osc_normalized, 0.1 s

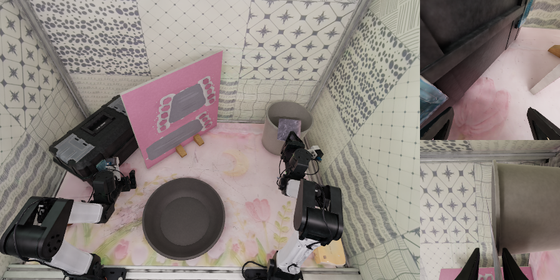R 489 -412 198, 98 -18 -1, -1 1 -100, 29. L 378 294 59, 88 6 -47, 8 -100 3, 93. Camera -104 -54 903, 62 -2 -78, 0 -100 3

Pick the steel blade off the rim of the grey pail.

[-0.002, 0.001, -0.001, 0.000, 0.000, 0.000, 0.37, 0.000, 0.000, 0.000, 0.000, 0.000, 0.000, -1.00]
